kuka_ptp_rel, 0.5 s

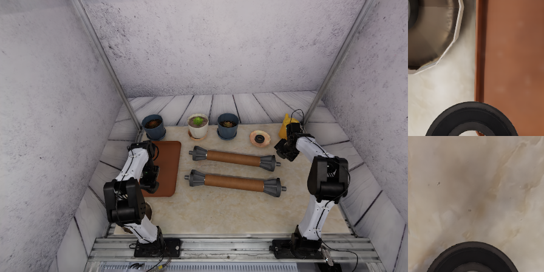R joints -5 114 86 -41 1 42, 458 -350 75, 36 -5 -93, -69 -69 -23, 63. L joints 6 96 75 -80 -5 -84, 250 351 117, -19 8 -98, 98 1 -19, 63. Camera -123 50 924, 65 5 -76, 1 -100 -5

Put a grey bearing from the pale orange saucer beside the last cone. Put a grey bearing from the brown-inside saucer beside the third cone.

R: PTP_REL {A1 -5.51, A2 -3.69, A3 -4.56, A4 -6.55, A5 -7.09, A6 3.35}
R: GRIP(22.7)
L: PTP_REL {A1 1.37, A2 5.42, A3 4.50, A4 -0.75, A5 11.81, A6 5.04}
L: GRIP(21.9)
